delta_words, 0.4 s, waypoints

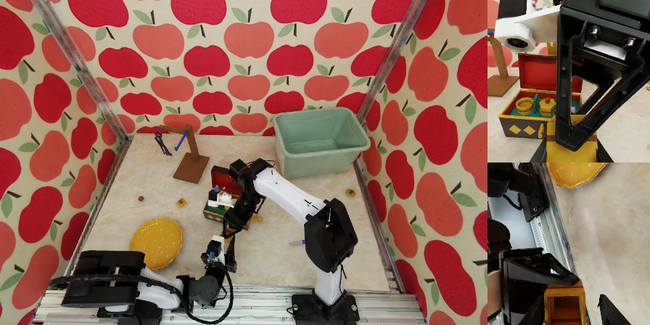R -55 717 277, -48 75 -45, 30 62 72, 54. L -59 732 261, 28 5 96, 96 -9 -28, 33. Camera 885, -1 79 61, 100 1 0

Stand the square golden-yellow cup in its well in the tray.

R left 2 up 6 near 1 tipaway 1 tipleft 1 close 1 L right 0 close 33
